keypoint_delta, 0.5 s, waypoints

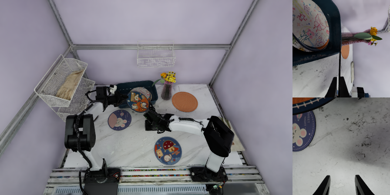R 19 796 409, -32 87 38, 95 28 16, 39. L -135 693 573, 76 39 52, 45 -89 0, 2. Camera 877, 0 77 64, 100 0 0

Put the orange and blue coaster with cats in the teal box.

R500500500504501501496499499 L528505619492510506495502504
